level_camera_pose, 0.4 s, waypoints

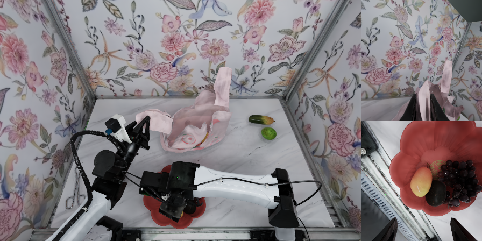R -15 706 222, -5 99 12, 43 -9 90, 70. L -117 515 429, 42 -32 85, 80 -32 -51, 17. Camera 868, 0 77 64, 100 0 0
R496677305495599512543491590070 L471629357542468585580468449017

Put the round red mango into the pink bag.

R491686308502600502557497582070 L471629357542468585580468449000
